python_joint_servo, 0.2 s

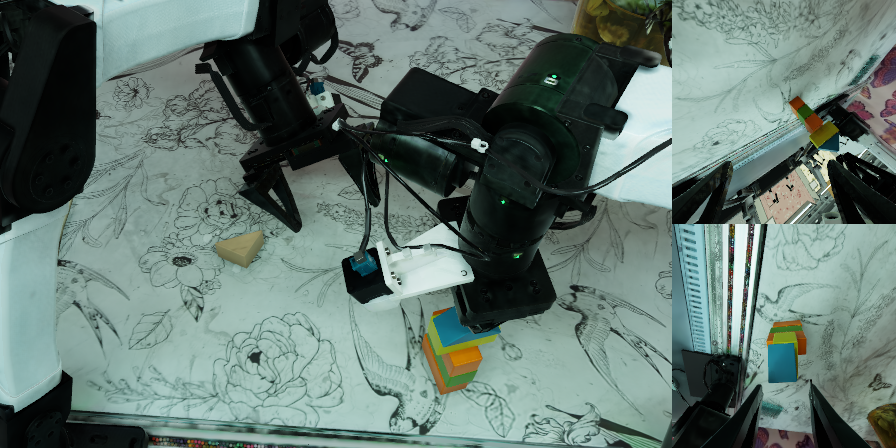R joints 61 83 75 -82 1 -43, 120 -96 170, 1 0 -100, 97 24 1, 45. L joints -31 116 93 -79 40 -21, 239 35 130, -46 -49 -75, 4 -85 53, 93. Camera -158 12 701, 55 3 -83, 6 -100 1
right.servo_j([1.063, 1.456, 1.312, -1.423, 0.019, -0.752])
right.gripper.move(0.045)
left.servo_j([-0.544, 2.019, 1.629, -1.382, 0.705, -0.362])
left.gripper.move(0.093)

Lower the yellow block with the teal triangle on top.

right.servo_j([1.062, 1.424, 1.301, -1.417, 0.020, -0.501])
right.gripper.move(0.055)
